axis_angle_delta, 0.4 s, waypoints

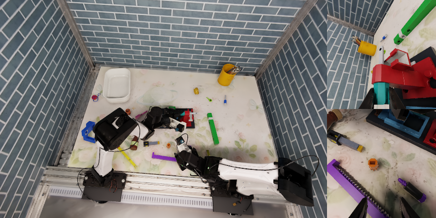R 145 -50 68, 55 39 -74, 59 -81 1, 45. L 350 -46 96, 52 -82 -23, -46 -4 -88, 22. Camera -107 35 911, 51 2 -86, 7 -100 2

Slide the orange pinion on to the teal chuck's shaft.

right position: 1.2 2.5 0.7; rotation: 0.56 -0.46 -0.69 5.0; gripper: 3.8
left position: 0.0 -0.3 0.1; rotation: -0.52 -0.38 -0.77 0.2; gripper: 1.1
